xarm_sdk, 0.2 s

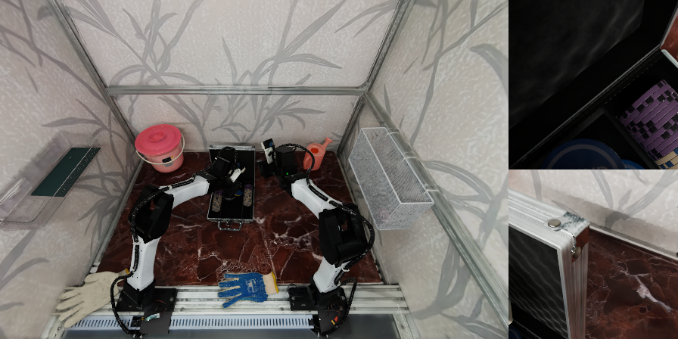R 485 -121 212, 78 43 -45, 48 -88 -1, 57. L 468 12 61, 50 -37 -79, -67 -74 -8, 46. Camera -123 -73 886, 64 -1 -77, -1 -100 0
right.set_servo_cartesian([485.0, -121.5, 211.6, -179.0, -63.3, 27.5])
right.set_gripper_position(512)
left.set_servo_cartesian([467.7, 11.7, 61.2, -174.5, -37.8, -45.2])
left.set_gripper_position(412)

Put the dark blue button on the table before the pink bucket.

right.set_servo_cartesian([484.9, -121.5, 211.6, -179.0, -63.3, 27.5])
right.set_gripper_position(509)
left.set_servo_cartesian([456.4, 8.6, 72.4, -176.3, -37.6, -45.6])
left.set_gripper_position(373)
